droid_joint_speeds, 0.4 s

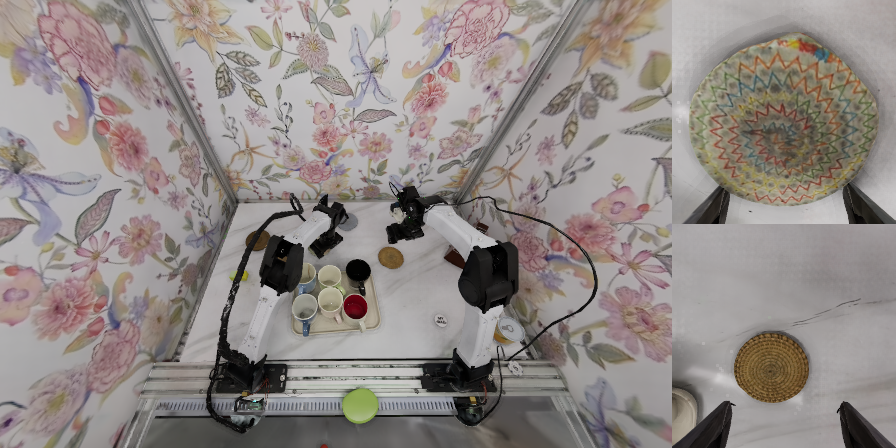R joints 15 117 103 -62 0 -1, 434 -189 112, 22 6 -97, 26 -96 0, 78. L joints -27 143 124 -69 -4 -71, 443 98 14, 7 5 -100, 70 -71 1, 77. Camera -62 60 793, 64 0 -77, 0 -100 0

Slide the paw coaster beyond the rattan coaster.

[0.00, 0.00, 0.00, 0.00, 0.00, 0.00, 0.18, 0.09, -0.01, -0.09, 0.21, -0.30, 0.11, 0.19]
